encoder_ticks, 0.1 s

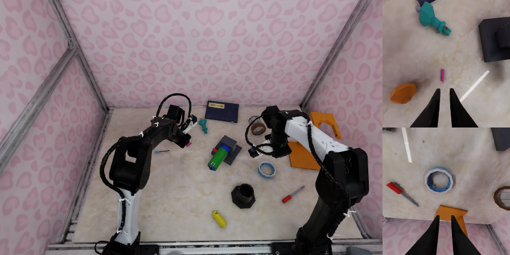R joints 11 106 88 -70 14 -90, 353 -279 119, 6 -24 -97, 98 20 1, 22. L joints -18 122 92 -35 15 23, 466 107 64, 31 -36 -88, -71 -71 5, 19. Camera -108 85 871, 63 -1 -78, -1 -100 0
2173,3256,3045,1251,2213,1019,22,1840,3437,3098,1653,2213,2309,19

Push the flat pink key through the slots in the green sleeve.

2156,3267,3028,1263,2215,1014,21,1835,3466,3137,1613,2190,2334,19
